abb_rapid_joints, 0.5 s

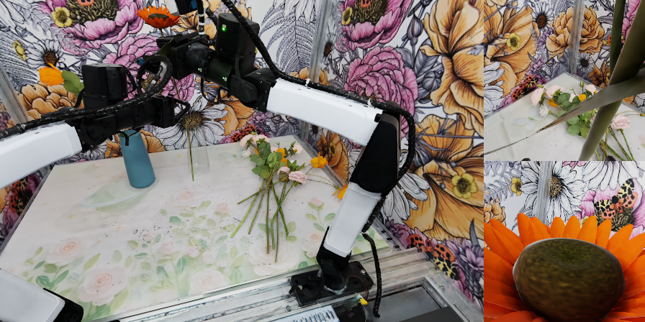R joints 46 86 93 6 0 -8, 332 28 533, 69 69 23, 67 -73 13, 3. L joints -34 78 75 -8 15 -2, 340 13 385, 63 -75 -19, -75 -65 8, 46. Camera -284 7 633, 80 -20 -57, -25 -97 0
T_ROB_R: MoveAbsJ [45.6,86.1,93.0,5.6,0.4,-8.3], vmax, fine, tool0;
T_ROB_R: g_MoveTo 3.0;
T_ROB_L: MoveAbsJ [-34.5,78.5,75.4,-8.2,15.2,-2.1], vmax, fine, tool0;
T_ROB_L: g_MoveTo 45.8;

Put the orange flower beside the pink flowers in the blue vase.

T_ROB_R: MoveAbsJ [45.7,86.3,93.1,5.6,0.6,-8.3], vmax, fine, tool0;
T_ROB_R: g_MoveTo 0.0;
T_ROB_L: MoveAbsJ [-35.1,79.4,76.9,-8.1,15.3,-2.4], vmax, fine, tool0;
T_ROB_L: g_MoveTo 0.4;
